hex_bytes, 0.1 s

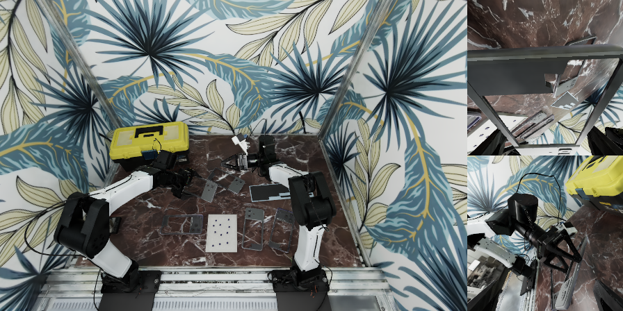R -37 666 492, -100 5 -9, -2 77 64, 93. L -163 776 452, 59 77 24, 36 -52 78, 83. Camera 878, 0 78 62, 100 0 0

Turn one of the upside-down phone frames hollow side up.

7EC7F68967FB7FA80A0007DA8597AB6F57A79213A1
